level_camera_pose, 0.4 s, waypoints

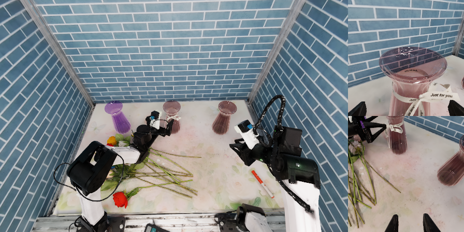R 232 555 302, -46 61 64, 81 -1 59, 27. L -64 661 522, 48 4 88, 88 -1 -48, 92. Camera 846, -1 78 63, 100 2 0
R558639326454561564581499559027 L484665380548504588588499452092

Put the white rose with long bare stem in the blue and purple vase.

R558639326453562563581500559026 L482670378532527591594479473078
